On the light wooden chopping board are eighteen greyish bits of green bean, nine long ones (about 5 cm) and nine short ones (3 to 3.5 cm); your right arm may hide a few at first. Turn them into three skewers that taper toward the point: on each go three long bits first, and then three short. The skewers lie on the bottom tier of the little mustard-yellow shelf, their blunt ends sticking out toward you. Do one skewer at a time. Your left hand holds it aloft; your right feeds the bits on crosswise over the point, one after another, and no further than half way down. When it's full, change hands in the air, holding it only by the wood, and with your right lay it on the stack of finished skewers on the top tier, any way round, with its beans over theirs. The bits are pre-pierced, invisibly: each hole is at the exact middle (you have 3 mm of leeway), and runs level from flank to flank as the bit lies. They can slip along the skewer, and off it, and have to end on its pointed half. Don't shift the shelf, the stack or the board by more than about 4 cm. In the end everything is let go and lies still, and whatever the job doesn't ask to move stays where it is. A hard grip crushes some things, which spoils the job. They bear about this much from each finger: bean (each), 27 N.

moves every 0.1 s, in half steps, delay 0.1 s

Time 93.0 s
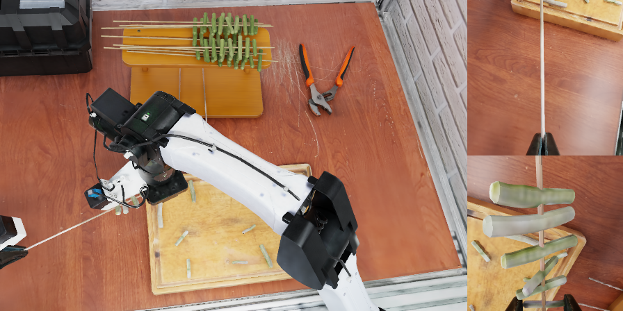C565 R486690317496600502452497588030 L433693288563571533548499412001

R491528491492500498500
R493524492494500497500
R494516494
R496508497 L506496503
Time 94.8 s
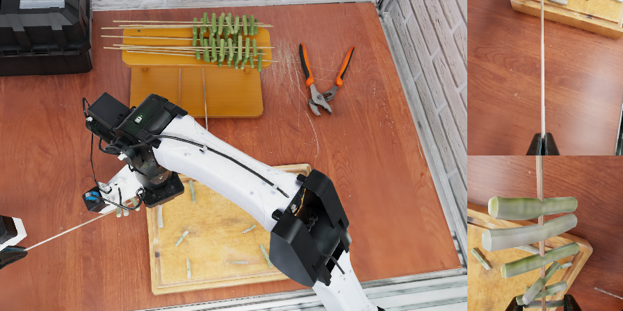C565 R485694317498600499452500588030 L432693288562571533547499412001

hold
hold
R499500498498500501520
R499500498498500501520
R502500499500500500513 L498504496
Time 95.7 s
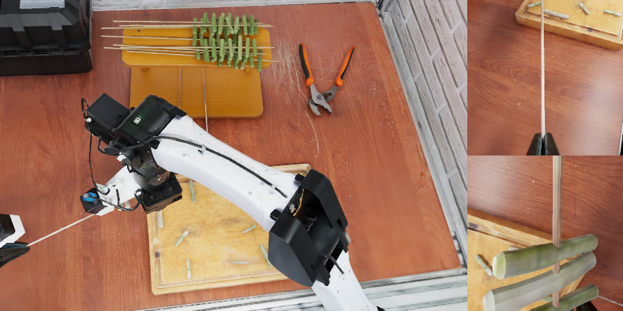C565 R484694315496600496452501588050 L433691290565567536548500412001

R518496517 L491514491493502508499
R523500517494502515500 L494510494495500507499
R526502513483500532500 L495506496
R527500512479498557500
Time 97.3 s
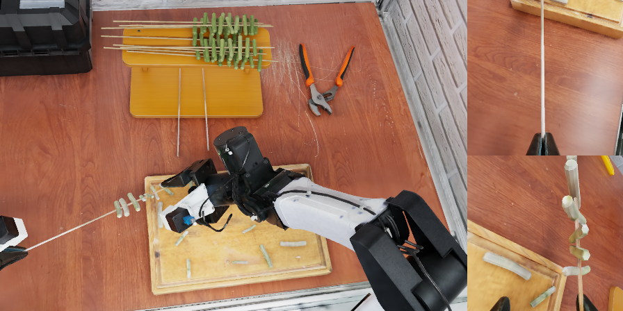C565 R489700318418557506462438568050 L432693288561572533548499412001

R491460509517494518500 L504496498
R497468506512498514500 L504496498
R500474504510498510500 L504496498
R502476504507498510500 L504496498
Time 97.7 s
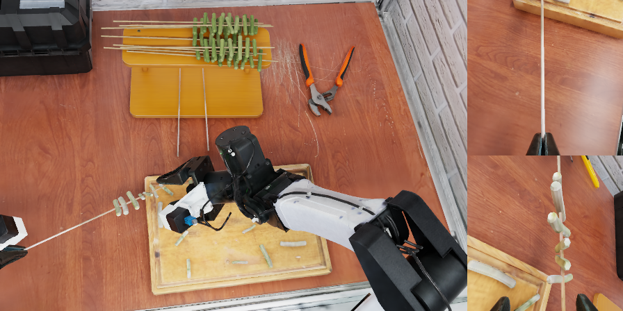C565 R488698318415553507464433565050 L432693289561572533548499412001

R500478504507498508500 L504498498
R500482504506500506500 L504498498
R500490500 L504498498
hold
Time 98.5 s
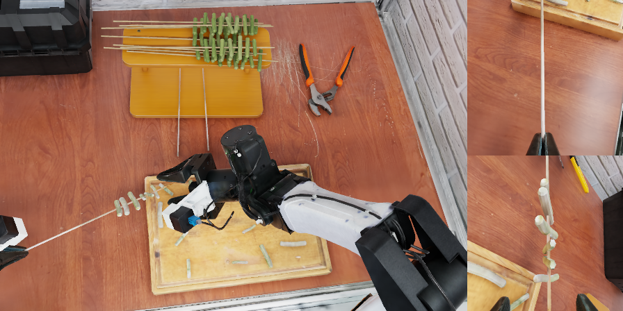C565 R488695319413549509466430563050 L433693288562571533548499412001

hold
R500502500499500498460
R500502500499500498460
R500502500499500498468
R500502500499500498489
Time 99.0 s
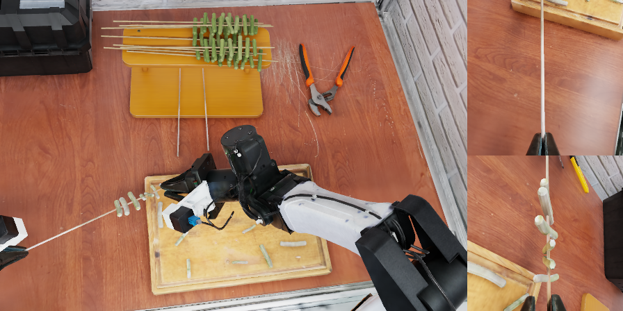C565 R488695319413549509466429562001 L433693288562571533548499412001

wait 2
R500504500
R500504500
R500504500
hold
R503504501
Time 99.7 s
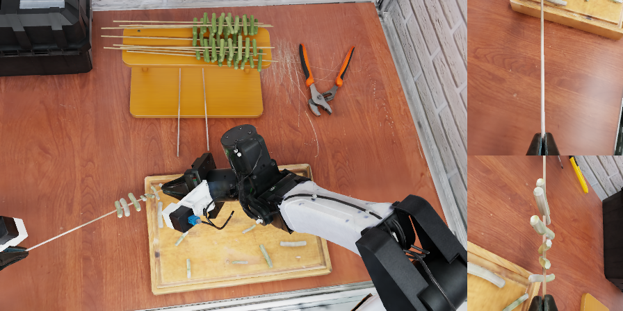C565 R488695319413549509466430563001 L433693288562571533548499412001

R503504501
R502504499
R500504500
R502504499
R502504499
R502504499
R500504500
R502504499
R502504499
R502504499
R500504500
R502504499
hold
R502504499
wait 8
L498500501500500500527
L498500501500500500527
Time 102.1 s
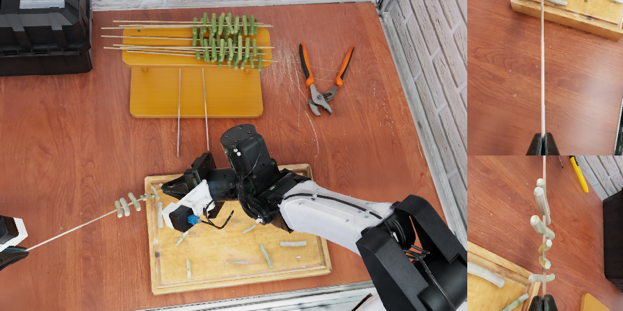C565 R488695319414550508465430562001 L432693289562571534548500412017

L500500500500500500519
R495494503 L503500494
R494488506 L504502491
R492486507501502506500 L504502491
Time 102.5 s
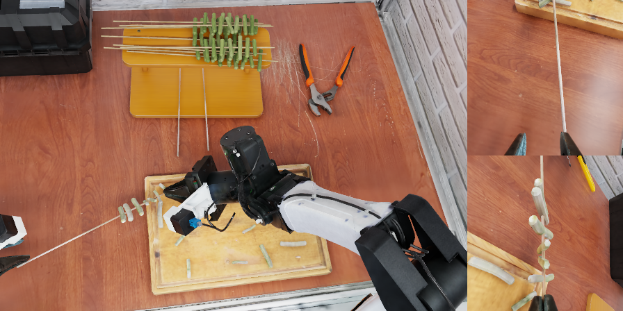C565 R489697318415552507463431562001 L432693289561571535548502412027

R492486507501502506500 L504484491
R494488506 L504468491
R509486525500504504500 L503442494
R525486541 L504430491
R550480571499508503500 L507436487494502497500
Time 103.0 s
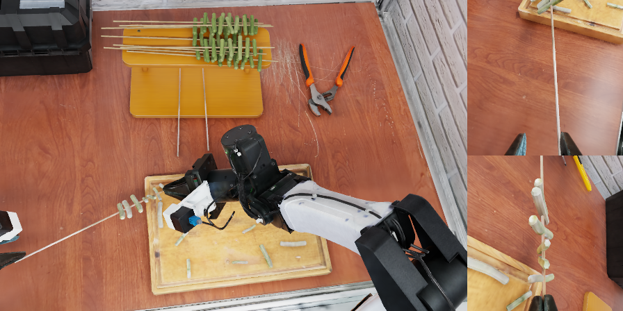C565 R491696323414550511468431564001 L431684291560571536548504412027

R562472589501508502500 L511452483493502495500
R568450600501508502500 L511472483490502494500
R566434601500508500500 L509482484493502495500
R555414593497510499500 L507490487494502497500
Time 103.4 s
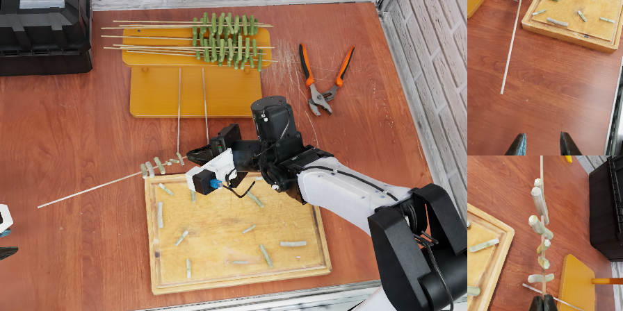C565 R502689341415549521475429565001 L432678290561571534548501412027

R549404585495510498500 L506496490
R545400578490512499500 L503500494
R547404577488514500500 L502500495
R554416582487516498500 L502500495
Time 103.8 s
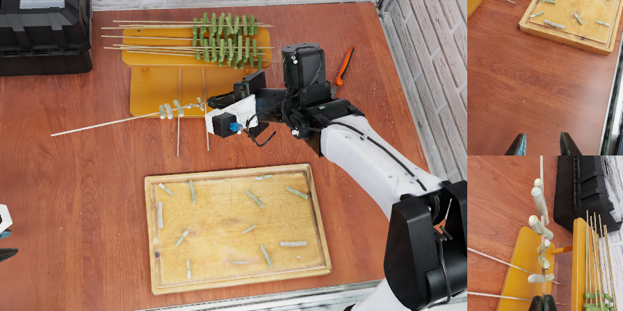C565 R509670359417547532483426565001 L432678289562571534548500412027

R557426588486518499500 L502500495
R563460600485518497500 L502502495
R570488608483518498500
R569516601483516498500
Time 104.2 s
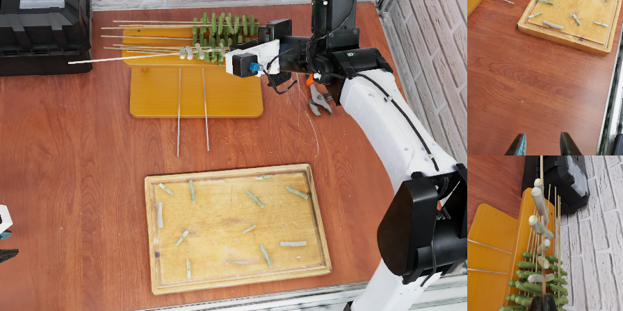C565 R519658379422547541490426566001 L433678289563571533548499412027

R564528588486514499500
R548522563488510500500
R536510549494506501500
R524500535
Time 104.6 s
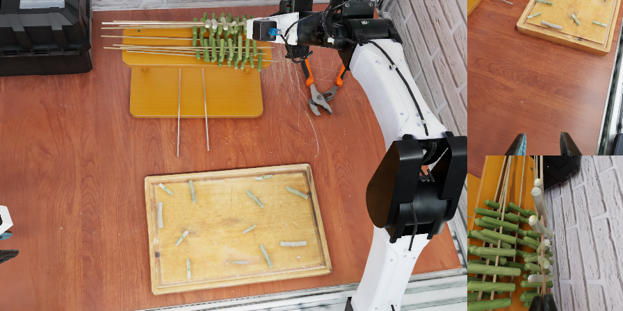C565 R528663393426550545496429570001 L433678288563571533547499412027

R519498526496502502500
R513500516
R508500507
R504498503
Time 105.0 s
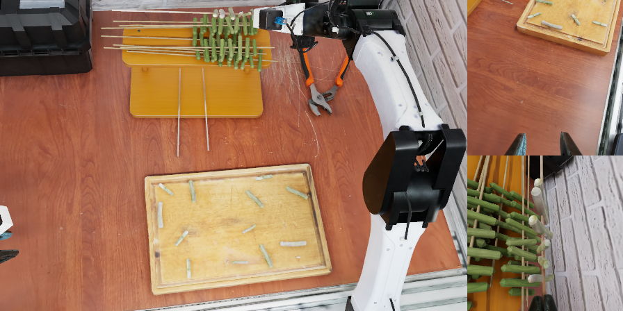C565 R531664398427549547497429570001 L433678288563571533547499412027

R501496497
R500496496
R502496495
R500496496
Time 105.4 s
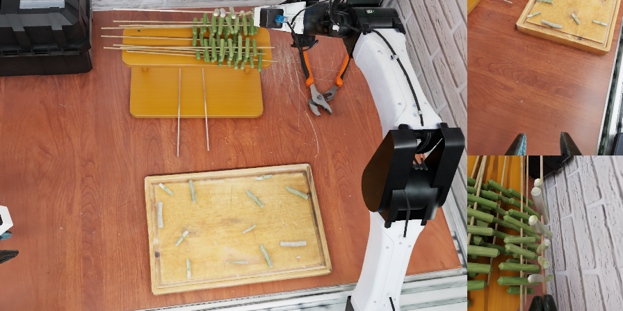C565 R531664398427550547497430571001 L433678288562571533547499412027

R500496496
R500496496
R500498496
hold
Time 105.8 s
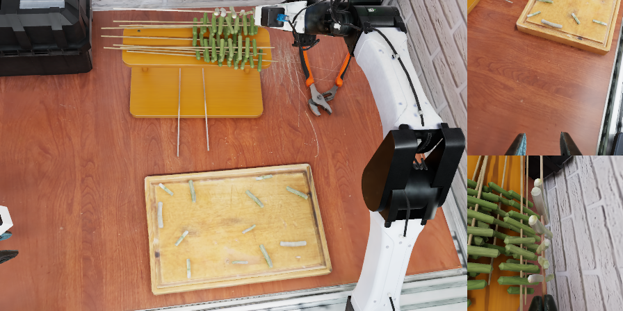C565 R531663398426550545497430572001 L433678288562571533547499412027

hold
hold
hold
hold
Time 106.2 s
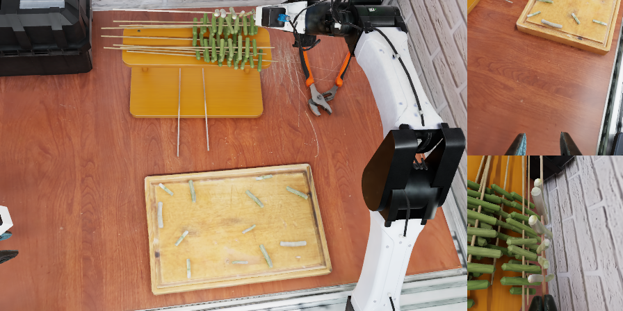C565 R531663397426550545497431572001 L433678288562571533547499412027

hold
R497510504502502499507
R497518506
R494532510
R493546513
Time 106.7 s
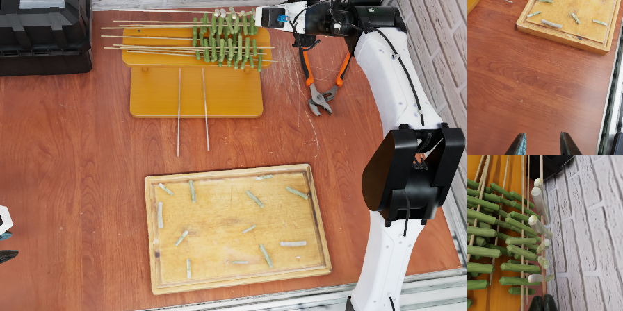C565 R531664398426549545497430571001 L433678288562571533547499412027

R492546514
R493544513
R494530510
R495520507
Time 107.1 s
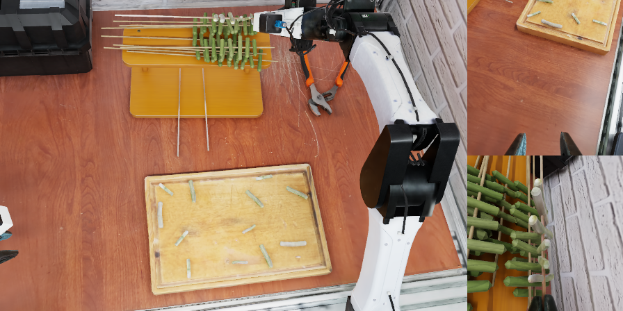C565 R531669399426549545497430571001 L433678288562571533547499412027

R497514506
R497516504
R496516502
R498518501
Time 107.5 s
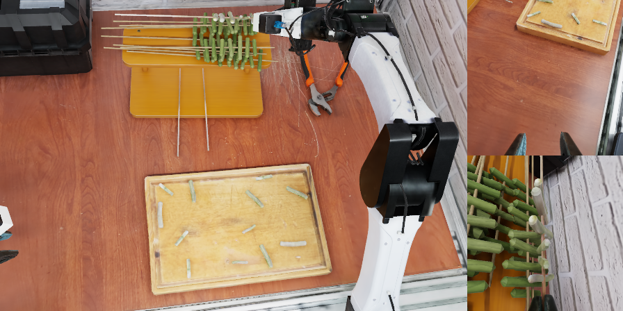C565 R531669400426549546497429571001 L433678288562571533547499412027

R498518501
R498518501
R498512501
R498510501
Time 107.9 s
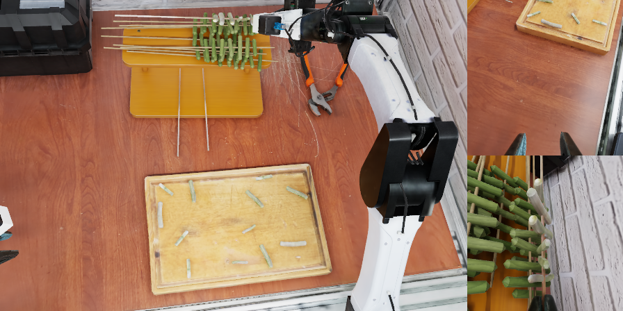C565 R531670400426548546498429570001 L433678288562571532547499412027

R497510499
R499508498
R499508498
R499508498
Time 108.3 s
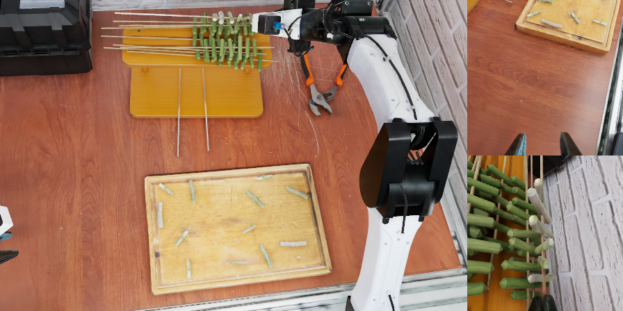C565 R531670401426548547498429570001 L433678288562571532547499412027

R501508497
R501508497
R503508496
R504506498
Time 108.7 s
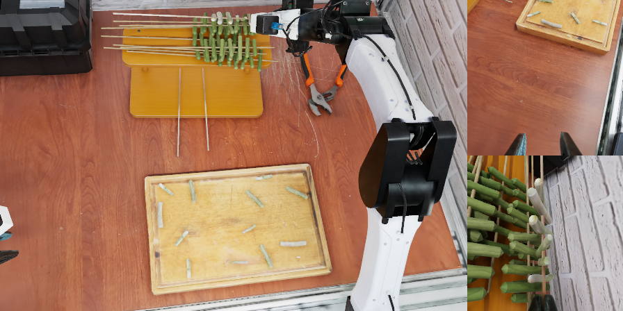C565 R530670400426548546498429570001 L433678288562571532547499412027

R506506499
R506506499
R507504501
R507504501
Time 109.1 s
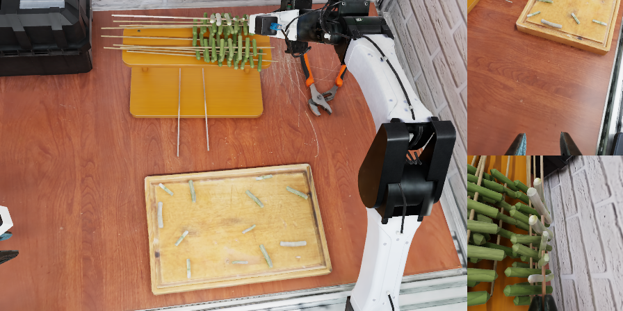C565 R529671399425549545497430572001 L433678288562571532547499412027

R505502502
R505498504
R500488504
R497484504506496503500
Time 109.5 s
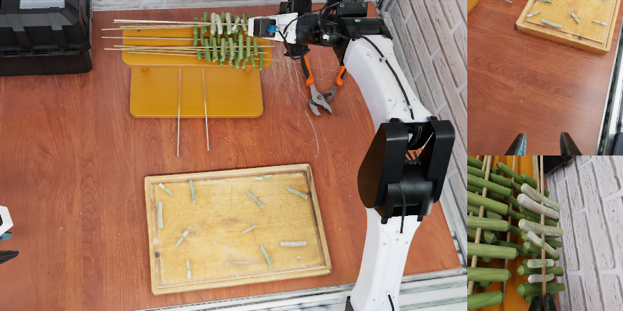C565 R530673399428552545497432573001 L433678288562571532547499412027

R497484504506496503500
R497486504506496503514
R497486504505496504514
R497486504505496504509
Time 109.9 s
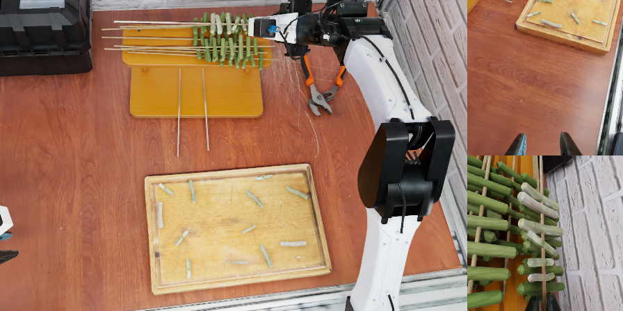C565 R531673399428552546497432573014 L433678288562571532547499412027

R495486503504496503500
R492484502504496503500
R493486499
R503486489
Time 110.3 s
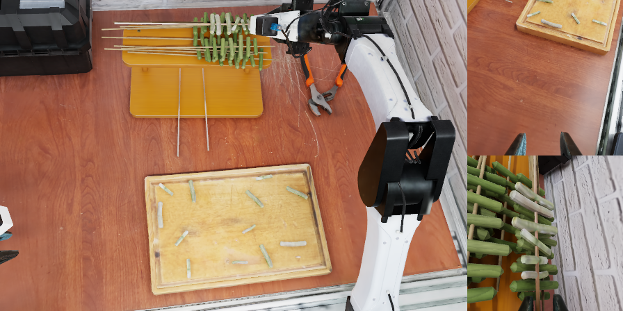C565 R530671400426550546497430572014 L433678288562571532547499412027

R514484479
R534464461 L517508518500490500500
R554446444 L534516534500480500500
R550434411488518500500 L564526563503464501500
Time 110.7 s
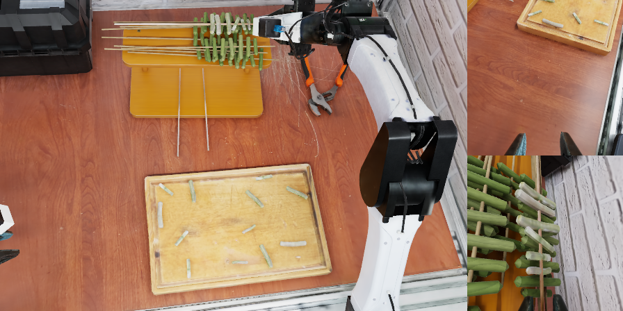C565 R534672398426551544497432573014 L435680289562572532548498412027

R535430385481532499500 L577528592504446500500
R522442356467550498500 L586534624504426498500
R518450353461564496500 L593534654505408497500
R523462351454574495500 L605536677509394495500
